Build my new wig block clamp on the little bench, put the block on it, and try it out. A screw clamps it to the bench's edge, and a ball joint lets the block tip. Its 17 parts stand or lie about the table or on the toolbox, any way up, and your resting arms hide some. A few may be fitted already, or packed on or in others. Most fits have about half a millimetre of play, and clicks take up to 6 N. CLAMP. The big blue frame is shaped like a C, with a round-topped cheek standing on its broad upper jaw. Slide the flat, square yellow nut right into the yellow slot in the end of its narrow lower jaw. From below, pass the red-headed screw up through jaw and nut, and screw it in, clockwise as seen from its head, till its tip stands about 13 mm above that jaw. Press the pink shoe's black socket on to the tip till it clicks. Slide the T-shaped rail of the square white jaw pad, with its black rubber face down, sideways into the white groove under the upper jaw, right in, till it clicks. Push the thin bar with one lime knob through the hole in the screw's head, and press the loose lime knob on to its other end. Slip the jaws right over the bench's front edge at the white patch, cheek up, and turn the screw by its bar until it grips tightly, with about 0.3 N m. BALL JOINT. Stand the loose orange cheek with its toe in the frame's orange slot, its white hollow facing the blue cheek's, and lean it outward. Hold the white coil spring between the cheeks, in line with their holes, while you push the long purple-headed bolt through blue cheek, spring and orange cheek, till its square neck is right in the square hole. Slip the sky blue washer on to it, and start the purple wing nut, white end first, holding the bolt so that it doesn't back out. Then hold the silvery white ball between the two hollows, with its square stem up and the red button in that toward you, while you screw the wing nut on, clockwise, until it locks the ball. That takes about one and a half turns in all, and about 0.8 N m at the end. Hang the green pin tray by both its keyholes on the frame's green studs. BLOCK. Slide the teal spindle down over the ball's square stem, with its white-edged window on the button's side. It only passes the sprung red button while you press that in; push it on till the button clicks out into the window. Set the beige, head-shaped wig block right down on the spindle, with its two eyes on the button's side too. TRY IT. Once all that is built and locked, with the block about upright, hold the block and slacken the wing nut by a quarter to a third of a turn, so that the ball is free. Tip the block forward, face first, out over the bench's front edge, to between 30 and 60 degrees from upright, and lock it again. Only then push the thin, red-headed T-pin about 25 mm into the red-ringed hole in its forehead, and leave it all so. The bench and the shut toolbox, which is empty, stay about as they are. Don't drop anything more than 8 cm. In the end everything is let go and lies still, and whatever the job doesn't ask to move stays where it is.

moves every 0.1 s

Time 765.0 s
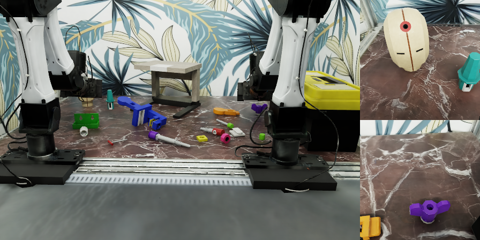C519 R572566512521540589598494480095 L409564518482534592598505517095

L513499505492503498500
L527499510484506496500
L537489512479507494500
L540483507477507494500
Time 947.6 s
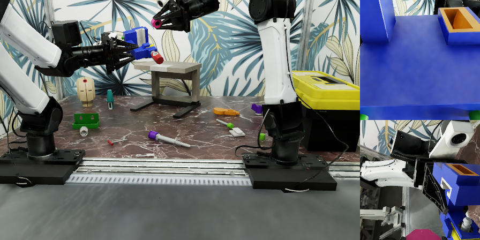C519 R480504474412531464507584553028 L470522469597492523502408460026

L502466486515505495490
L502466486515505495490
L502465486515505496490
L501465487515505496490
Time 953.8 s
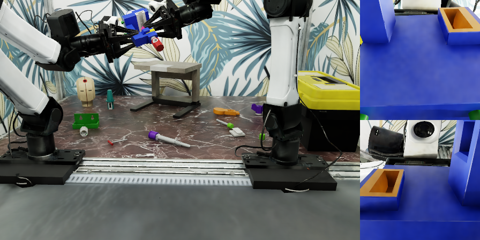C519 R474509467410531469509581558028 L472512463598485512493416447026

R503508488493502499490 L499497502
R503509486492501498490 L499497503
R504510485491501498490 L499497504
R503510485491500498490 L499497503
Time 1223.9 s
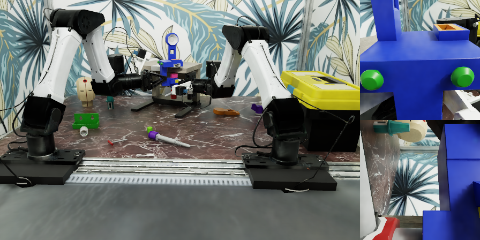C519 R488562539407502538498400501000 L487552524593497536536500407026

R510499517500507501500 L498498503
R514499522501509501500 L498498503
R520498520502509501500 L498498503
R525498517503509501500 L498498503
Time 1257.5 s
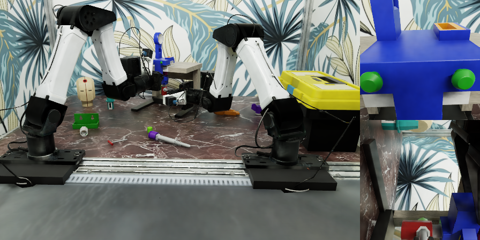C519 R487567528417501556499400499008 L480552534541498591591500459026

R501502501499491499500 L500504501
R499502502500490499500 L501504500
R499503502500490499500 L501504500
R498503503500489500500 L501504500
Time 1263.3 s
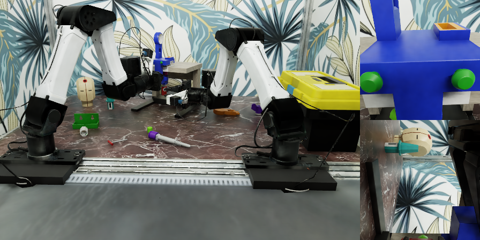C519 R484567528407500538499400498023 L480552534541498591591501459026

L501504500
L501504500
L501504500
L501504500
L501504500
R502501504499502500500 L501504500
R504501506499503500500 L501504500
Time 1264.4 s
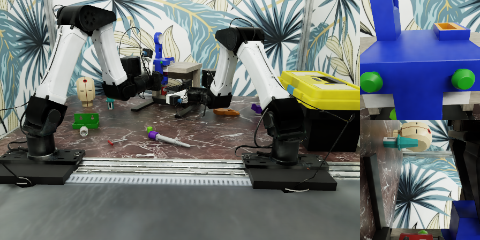C519 R484567530409501541499400499023 L480552534541498591591501459026

R504500509500504500500 L501504500
R503499507 L501504500
R502499506 L501504500
R501498505 L501504500
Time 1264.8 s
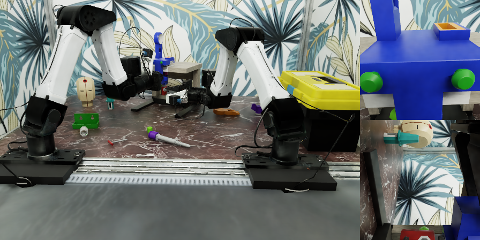C519 R485568531410501543499400500023 L480552534541498591591501459026

R501498505 L501504500
R501498505 L501504500
R501498504 L501504500
R501498504 L501504500
R501500503 L501504500
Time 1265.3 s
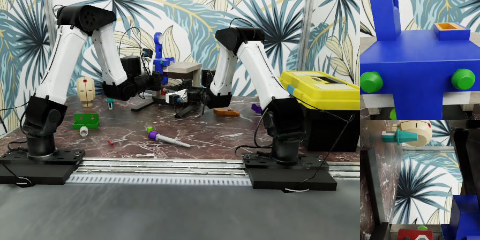C519 R485567532410501543499400499023 L480552534541498591591501459026

R501501502 L501504500
R501502501 L501504500
R501503500 L501504500
R500503500 L501504500
R500502499 L501504500
R500502499 L501504500
R500503499 L501504500
R500502499 L501504500
R500502499 L501504500
R500502499499500500495 L501504500
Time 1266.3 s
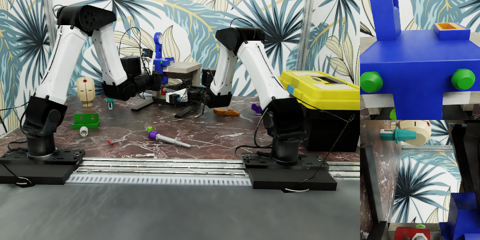C519 R485566532410500544499400499022 L480552534541498591591501459026

R500502499499500500495 L501504500
R500502499499500500495 L501504500
R500502499500500500495 L501504500
R500502500500500500495 L501504500
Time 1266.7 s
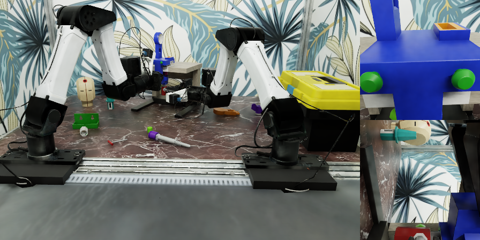C519 R485566532410500544499400499014 L480552534541498591591501459026

R500502500500500500495 L501504500
R500502500500500500495 L501504500
R500502500500500500495 L501504500
R500502500500500500495 L501504500
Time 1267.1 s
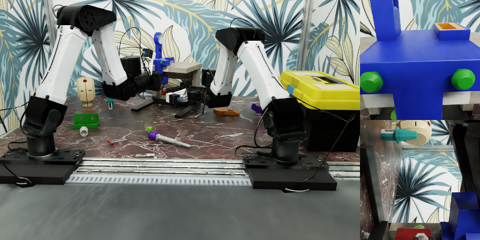C519 R485567532410501544499400499008 L480552534541498591591501459026

R500501499500500500495 L501504500
R500501499500500500495 L501504500
R500501500500500500508 L501504500
L501504500
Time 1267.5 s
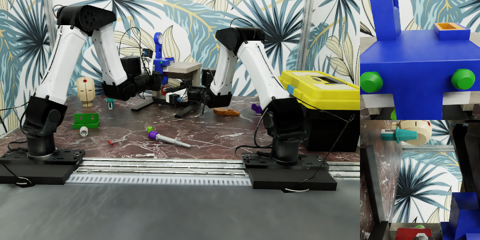C519 R485567532410501544499400499008 L480552534541498591591501459026

L501504500
L501504500
L501504500
L501504500
L501504500
L501504500
L501504500
L501504500
L501504500
L501504500
L501504500
L501504500
L501504500
R502500500 L501504500
R504501502501499499500 L501504500
R506500503 L501504500
R508500505 L501504500
R510500507 L501504500
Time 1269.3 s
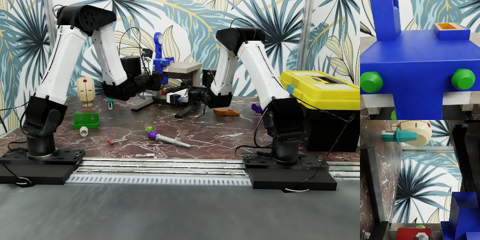C519 R485567532409500543499400499008 L480552534541498591591500459026

R510500509501501499500 L501504500
R511500512 L501504500
R512500514 L501504500
R513499516500503499500 L501504500
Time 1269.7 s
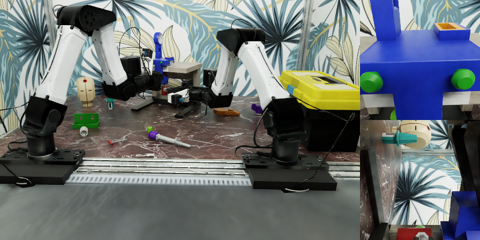C519 R486567532409500540499400499008 L480552534541498591591500459026

R514499518500504499500 L501504500
R515499521500506499500 L501504500
R515499523500507499500 L501504500
R516498525500507499500 L501504500
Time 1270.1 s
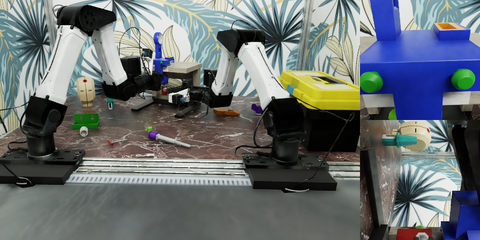C519 R486567533407500538499400499008 L480552534541498591591500459026

R517498526500508499500 L501504500
R517497527500509499500 L501504500
R518497529500509499500 L501504500
R518497528500510499500 L501504500
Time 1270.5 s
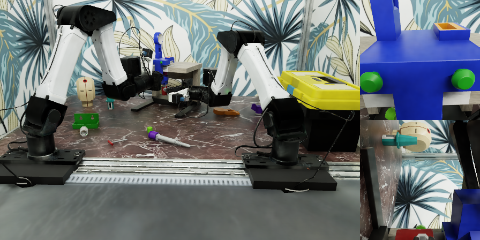C519 R485567534407500536499400499008 L480552534541498591591500459026

R519497526501510499500 L501504500
R520497524501511499500 L501504500
R520497524501511499500 L501504500
R520497524501511499500 L501504500
R520497524501511499500 L501504500
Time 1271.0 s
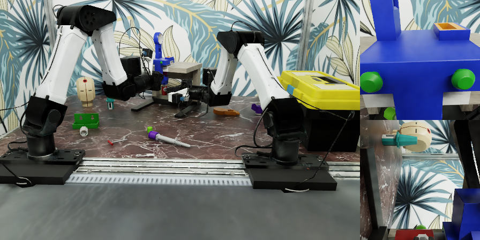C519 R485567535407501536499400499008 L480552534541498591591500459026

R519497523501510500500 L501504500
R519497521501510500500 L500504500
R518498519501510500500 L500505499
R517498518500510500500 L500506499
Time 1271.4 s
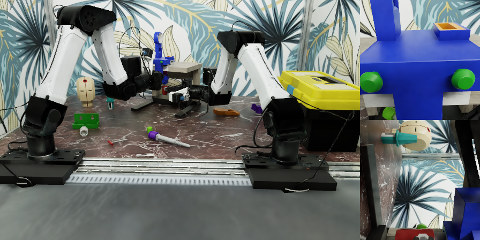C519 R485567535407501536499400499008 L480552534541497591591499459026

R517499518500510500500 L500505499
R517499518500510500500 L500505499
R517499518500510500500 L500505499
R517499518500510500500 L500505499
R517499518500510500500 L500505499
R517498519500510500500 L500505499
R517499518500510500500 L500505499
R517499518500510500500 L500505499
R517499518500510500500 L500505499
R500500500500500500500 L500505499
L500505499
L500505499
L500505499
R503499499 L500505499
R504499497 L500505499
R505499496 L500505499
R506500494 L500505499
R507500492 L500505499
R507500491 L500505499
R506500492 L499504500
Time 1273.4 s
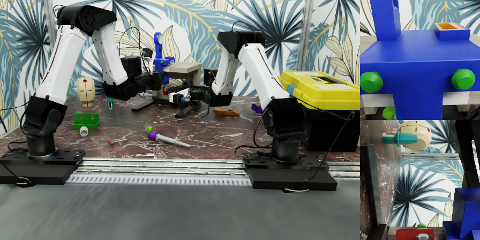C519 R486567535407500536499400498008 L481552534542498591591497458026

R505499493 L498504500
R504499494 L497503501500499503490
R503499494 L497503501500499503490
R503499494 L497503501500499503490
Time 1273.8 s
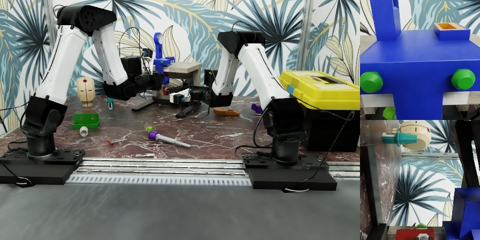C519 R486567534407500536499400497008 L481552534542498591591497458026

R503498494 L498503501500499503490
R503498496 L498503501500499503490
R502498497 L497503501
L497503501
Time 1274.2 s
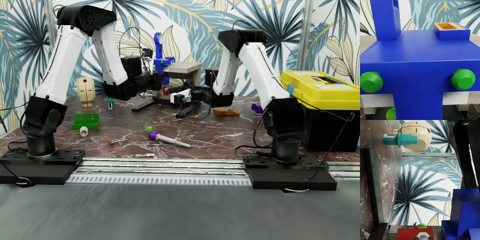C519 R487567533407500537499400498008 L481552534542498591591498458026

L498503501
L498503501
L498503501
L498503501
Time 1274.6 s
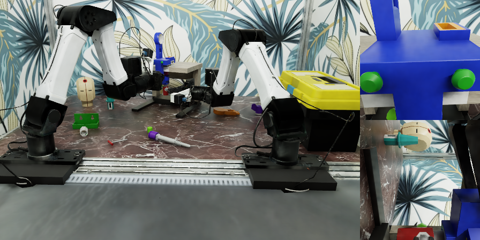C519 R487567533407501537499400499008 L481552534542498591591498458026

L498503501
R500499500501500500517 L498503501
R500499500501500500517 L498503500
R494498496501498500510 L498503500
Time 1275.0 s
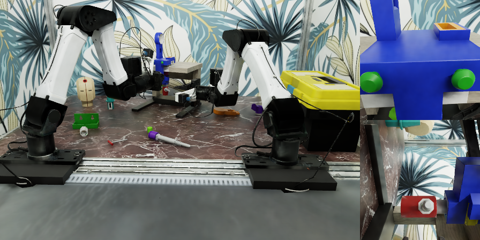C519 R493568537410502543498400500024 L481552534542498591591500458026

R480496486502493501500 L498503501
R475496483502491501500 L498503500
R480496486502493501500 L498503500
R488496490502498500500 L498503500
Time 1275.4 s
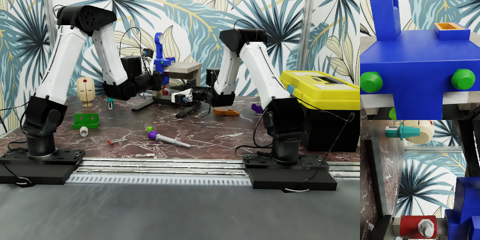C519 R488568534408502540498400500024 L481552534542498591591500458026

R494495493502504500500 L498503500
R496496492502507500500 L498503500
R495494492503508500500 L498503500
R495494494503508500500 L498503500
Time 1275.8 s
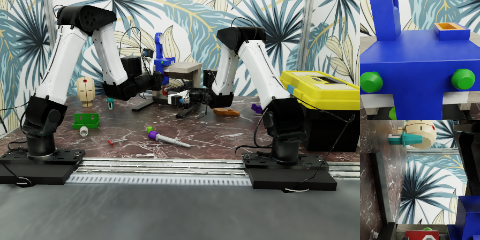C519 R486569530409503542497400502024 L481552534542498591591500458026

R498494496503508500500 L498503500
R499494498503507500500 L498503500
R500495498503506500500 L498503500
R499495498503505500500 L498503501
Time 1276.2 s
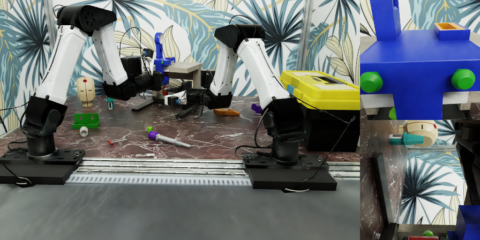C519 R485569528411504546496400502024 L481552534542498591591500458026

R499495497502505500500 L498503500
R499495497502504500500 L498503500
R500494499503503500500 L498503500
R501493502503503501500 L498503500
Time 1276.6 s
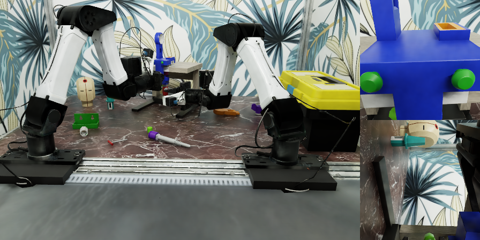C519 R484569526412505548496400503024 L481552534542498591591500458026

R502494503503502501500 L498503500
R502495503503502501500 L498503500
R502495502503502501500 L498503500
R502495502503502500500 L498503500
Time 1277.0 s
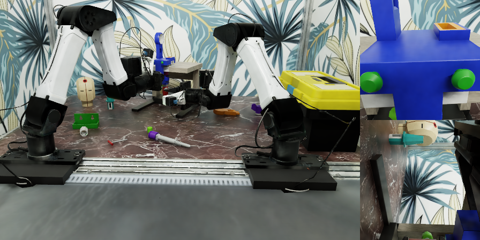C519 R484568527413504549496400502024 L481552534542498591591500458026

R502496502 L498503500
R501498501 L498503500
R501498501 L498503500
L498503500
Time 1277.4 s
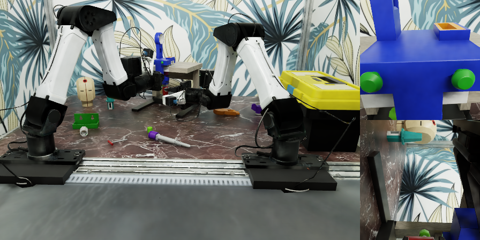C519 R484568527413504550496400500024 L481552534542498591591500458026

L498503500
L498503500
L498503500
L498503500
L498503500
R500500500499500500484 L498503500
R500500500499500500484 L498502500
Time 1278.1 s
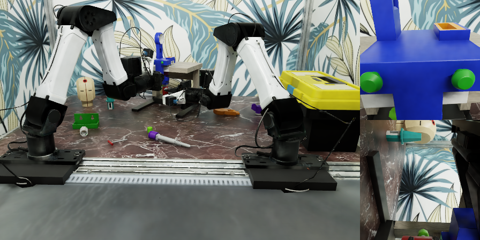C519 R484567527413503550496400500011 L481552534542498591591500458026

R500501500499500500492 L498503500
L498503500
R500502500 L498503500
R500502500 L498503500
R502502504499501501500 L498503500
R505502509500503502500 L499502500
R507502510500502502500 L499502500
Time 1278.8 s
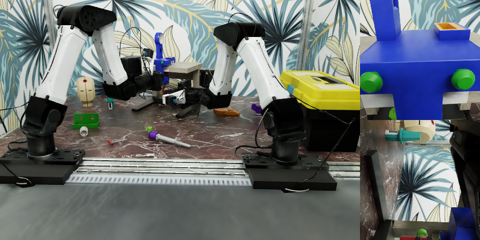C519 R484567527414503550496400499005 L481552534542498591591500458026

R508502510500500502500 L499503500
R509503510499498502500 L499502500
R512504510 L499502500
R512507510498497501500 L499502500
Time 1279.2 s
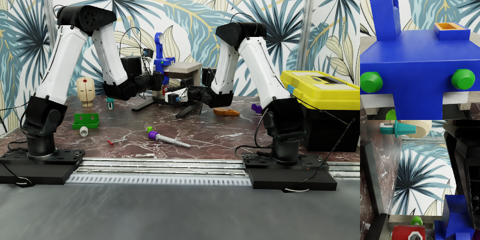C519 R487565530414501551497400498005 L481552534542498591591500458026

R510509509498496500500 L499502500
R508509510498496500500 L499502500
R508513511497496500500 L499502500
R507517511495497499500 L499502500
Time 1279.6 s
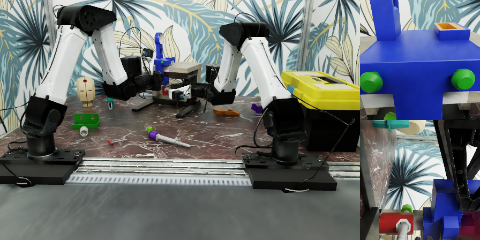C519 R490562533413499549499400495005 L481552534542498591591500458026

R507519511494497499500 L500502500
R507522511494498499500 L499502500
R506522512494498499500
R505523513494499499500 L500502500
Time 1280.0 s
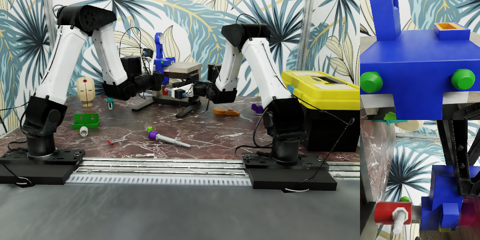C519 R492562536413499549499400495005 L481552534543498590591500457026

R504522514494499499500 L500502500
R503521514494499499500 L500502500
R502521514494499499500 L499502500
R501521514493499499500
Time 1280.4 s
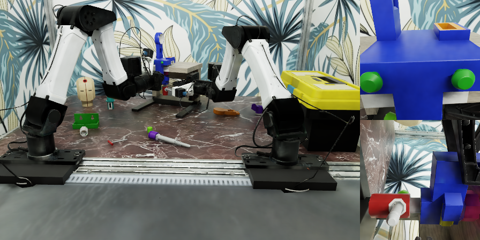C519 R492561540413498549499400495005 L481552534543498590591500457026

R501522513494499499500
R501523511494499499500
R500523509494499499500
R498522508494499499500
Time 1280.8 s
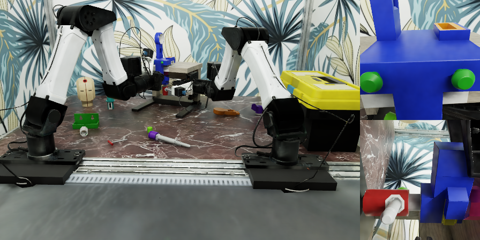C519 R491561542413499549499400495005 L481552534543498590591500457026

R497521508495499499500
R497521507495499499500
R499522505494499499500
R500523503494499499500
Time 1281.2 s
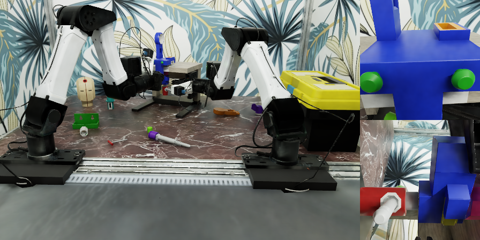C519 R491561544413499549499400495005 L481552534543498590591500457026

R500523503494499499500
R500522503495499499500
R500522503495499499500
R500520501495499499500
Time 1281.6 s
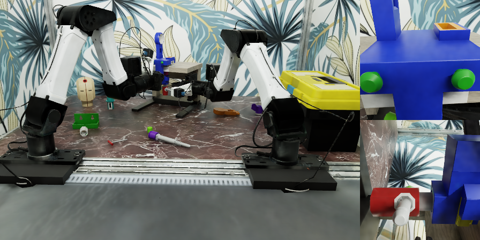C519 R490565544412501548498400498005 L481552534542498591591500457026

R500512500497499500500
R500503500
R500497501
R501497501
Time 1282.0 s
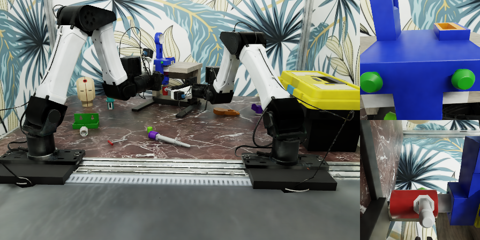C519 R490567544412502547498400500005 L481552534542498591591500458026

R501498500
hold
hold
hold
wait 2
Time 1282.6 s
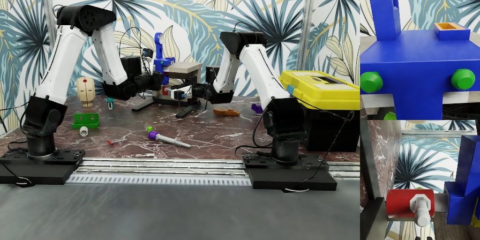C519 R490566544412501547498400499005 L481552534542498591591500458026

hold
hold
hold
hold
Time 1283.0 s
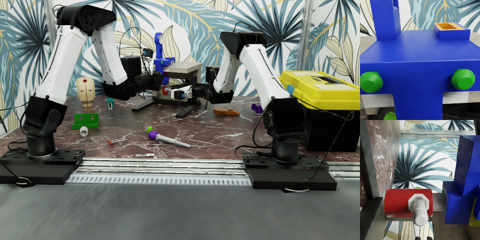C519 R490566544412501547499400499005 L481552534542498591591500458026

R506501495500500500495
R511500489500500500495
R514501485
R514495484
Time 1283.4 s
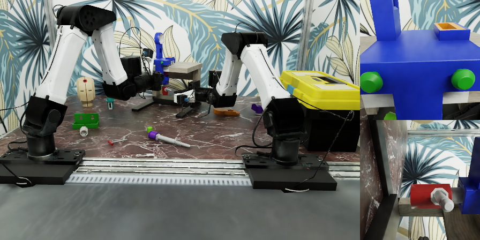C519 R494571541412504548497400503000 L481552534542498591591500458026

R507485483503499501500
R500479481505499502500
R495473480506499502500
R494471481507500502500
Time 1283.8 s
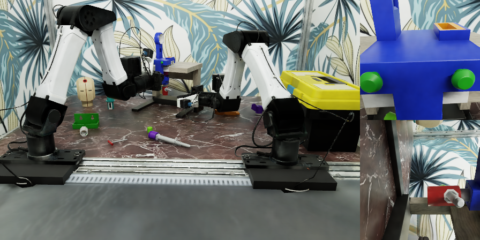C519 R496574536413505548497400505000 L481552534542498591591500458026

R490472482506500502500
R484474483506500502500
R481476484505501502500
R482478486504502501500
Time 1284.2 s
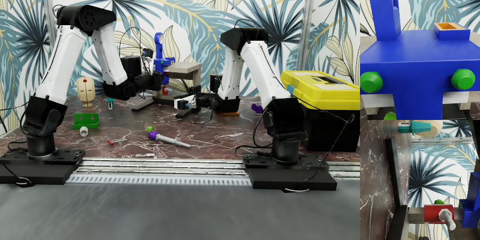C519 R494573530412505547497400504000 L481552534542498591591500458026

R482478491504502501500
R483477497504503501500
R484478500504503502500
R488479501504502502500
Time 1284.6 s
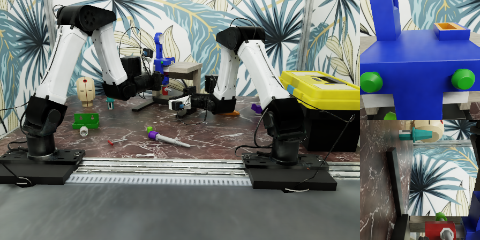C519 R489574527412505548497400505000 L481552534542498591591500458026

R489478503504502502500
R490478505504501502500
R488477506505501502500
R486478506504500502500
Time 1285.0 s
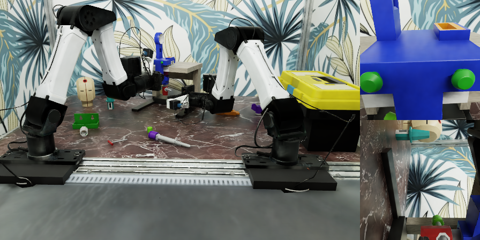C519 R487572528413504549497400503000 L481552534542498591591500458026

R486481505503500501500
R489485504
R492488503
R494489502
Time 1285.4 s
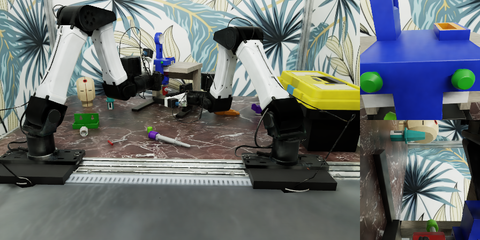C519 R485571528412503548498400502000 L481552534542498591591500458026

R494489502
R494488502
R494488501
R496488501
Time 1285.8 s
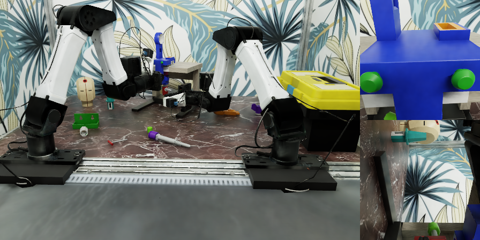C519 R484571528413504548497400503000 L481552534542498591591500458026

R499489501
R500491502
R501495501
hold
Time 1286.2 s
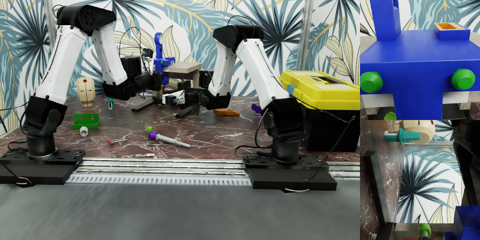C519 R484568529413503549498400502000 L481552534542498591591500458026

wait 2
R503500503
R506501506
R507500508
R506501508
